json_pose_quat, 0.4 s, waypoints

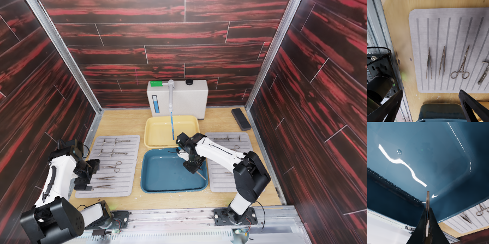R 207 -120 99, -4 -3 -100, 70 -71 -1, 5. L 159 371 127, -1 0 -100, 100 0 -1, 94. Camera -125 -57 894, 63 -1 -77, -3 -100 0
{"right": {"position": [0.207, -0.120, 0.099], "rotation": [0.006, 0.925, 0.379, -0.023], "gripper": 0.005}, "left": {"position": [0.159, 0.371, 0.127], "rotation": [0.004, -0.706, -0.708, 0.003], "gripper": 0.094}}

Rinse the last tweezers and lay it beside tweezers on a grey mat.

{"right": {"position": [0.209, -0.119, 0.119], "rotation": [0.001, 0.927, 0.376, -0.005], "gripper": 0.000}}
